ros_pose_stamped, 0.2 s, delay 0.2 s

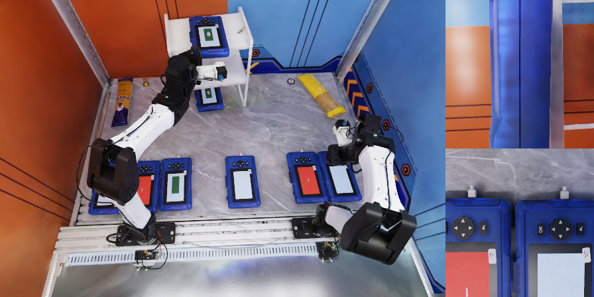R 215 -364 134, 36 0 -93, 0 -100 0, 41. L 499 106 360, 97 -22 -4, -4 3 -100, 27. Camera -179 48 912, 50 -2 -87, -4 -100 0
right_pose: {position: {x: 0.2146, y: -0.3641, z: 0.1339}, orientation: {x: 0.984, y: 0.000, z: 0.181, w: 0.002}}
right_gripper: {position: 0.0408}
left_pose: {position: {x: 0.4993, y: 0.1064, z: 0.3596}, orientation: {x: -0.445, y: 0.569, z: -0.536, w: 0.436}}
left_gripper: {position: 0.0267}

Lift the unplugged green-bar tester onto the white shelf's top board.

right_gripper: {position: 0.0406}
left_pose: {position: {x: 0.5133, y: 0.1045, z: 0.3496}, orientation: {x: -0.439, y: 0.558, z: -0.547, w: 0.443}}
left_gripper: {position: 0.0000}
